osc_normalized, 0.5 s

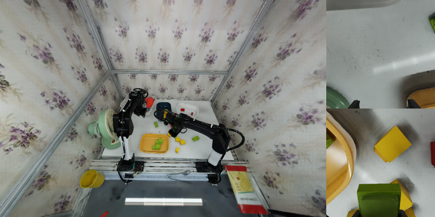R 220 -31 108, 7 8 -99, 73 -68 -1, 30. L 374 256 155, -1 -1 -100, -28 -96 1, 43. Camera -148 66 854, 66 -1 -75, 1 -100 2

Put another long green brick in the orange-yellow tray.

[-0.067, 0.425, -0.002, 0.057, -0.091, 0.389, 1.00, 0.000, 0.000, 0.000, 0.000, 0.000, 0.000, 0.05]
